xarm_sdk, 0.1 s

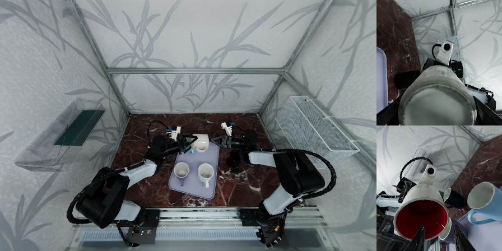R 335 -77 205, 14 99 1, 54 -7 -84, 36. L 315 30 227, 37 -93 -3, -19 -11 98, 83. Camera -49 60 799, 64 0 -77, 0 -100 0
right.set_servo_cartesian([335.0, -76.9, 204.9, -89.4, -33.3, -8.1])
right.set_gripper_position(324)
left.set_servo_cartesian([314.6, 30.3, 226.9, 92.0, -12.6, 21.6])
left.set_gripper_position(753)

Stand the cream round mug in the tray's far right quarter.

right.set_servo_cartesian([336.3, -83.8, 218.6, -85.7, -34.0, -9.3])
right.set_gripper_position(329)
left.set_servo_cartesian([313.9, 22.8, 244.1, 85.9, -12.9, 21.4])
left.set_gripper_position(380)
